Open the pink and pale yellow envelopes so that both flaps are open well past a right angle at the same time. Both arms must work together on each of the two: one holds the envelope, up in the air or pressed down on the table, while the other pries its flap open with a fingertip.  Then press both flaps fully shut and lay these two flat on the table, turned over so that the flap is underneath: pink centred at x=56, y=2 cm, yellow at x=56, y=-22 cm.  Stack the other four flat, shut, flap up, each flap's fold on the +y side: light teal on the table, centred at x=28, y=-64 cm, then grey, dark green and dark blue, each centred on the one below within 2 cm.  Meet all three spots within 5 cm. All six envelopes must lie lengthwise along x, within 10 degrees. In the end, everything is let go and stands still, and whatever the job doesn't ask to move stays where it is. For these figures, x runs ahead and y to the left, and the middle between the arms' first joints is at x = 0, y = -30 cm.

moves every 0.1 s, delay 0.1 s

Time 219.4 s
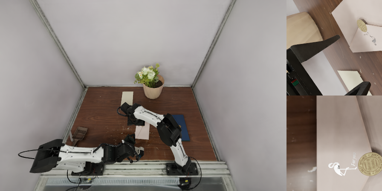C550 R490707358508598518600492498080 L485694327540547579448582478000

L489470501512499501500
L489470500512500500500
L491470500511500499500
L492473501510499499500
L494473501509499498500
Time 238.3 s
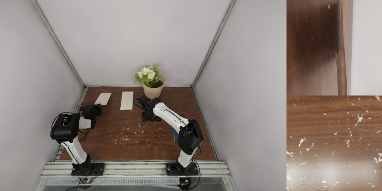C550 R516691358507598518600493503079 L400704403495538593504407538001

L500502499
L500502499
L500502499
L500502499
L500502499
L500502499
L500502499
L500502499
L500502499
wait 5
L500511497492500499523
L500520494484500499523
L500525492479499499516
L500518495480499500500
L500510498487499500500
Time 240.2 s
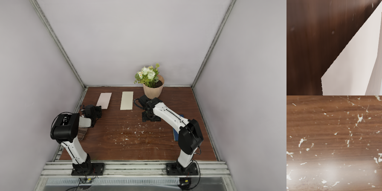C550 R516691358507598518600493503079 L400715400496556583503417556023

L500505500493499500500
L499502503
L499500506
L499494504504499500500
L499492497504499500500
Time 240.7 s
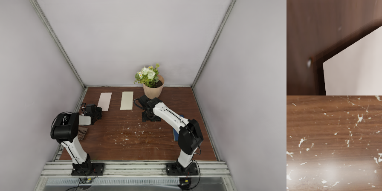C550 R516691358507598518600493503080 L401720398497566575504425566023

L499491490504499500500
L499489484504499500500
L499488482503499500500
L499486483503498500500
L499477482504498500500
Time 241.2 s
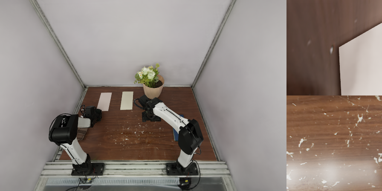C550 R516691358507598518600493503080 L401720393497566575504425566023

L498468481505498500500
L498456482506498500500
L497448484507498500500
L498448480506499500500
L498453475504499499500
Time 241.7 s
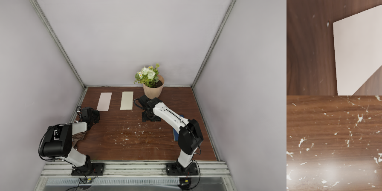C550 R516691358507598518600493503080 L401709384496565576504425566023

L499458467
L500461463
L501475473
L501488485
L501500495
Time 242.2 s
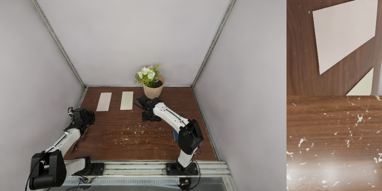C550 R516691358507598518600493503080 L400693373495564577504423564023

hold
L500495502504499500500
L499493504505499500500
L499492505505499500500
L500490506505500500500
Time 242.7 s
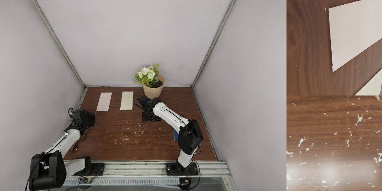C550 R516691358507598518600493503080 L400695371496567574504426567023

L500491505505499499500
L500493503503499499500
L500495501
L500497500
L500498500
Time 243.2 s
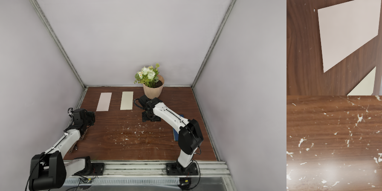C550 R516691358507598518600493503080 L400693373495564577503423564023

hold
hold
hold
hold
hold
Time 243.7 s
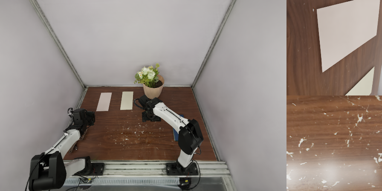C550 R516691358507598518600493503080 L400693373495563577502423564023

hold
hold
hold
hold
hold
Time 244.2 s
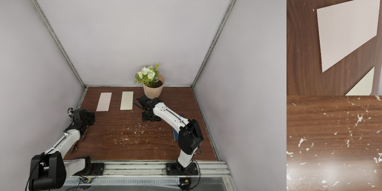C550 R516691358507598518600493503080 L400693372495564577502423564023

hold
hold
hold
hold
hold
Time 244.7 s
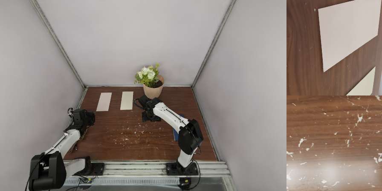C550 R516691358507598518600493503080 L400693372495564577502423564023

done
